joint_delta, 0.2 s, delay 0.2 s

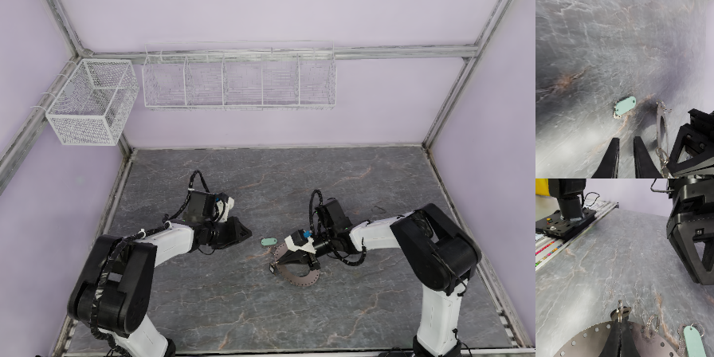R joints 30 113 52 6 -67 -56, 252 15 71, -25 91 -32, 96 29 5, 2. L joints -15 95 46 -6 34 -29, 334 116 74, 31 -67 -68, -8 -73 68, 12. Camera -119 62 871, 64 -1 -77, -2 -100 0

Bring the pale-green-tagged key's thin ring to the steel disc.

R501497498498502313498 L532621595427610613501
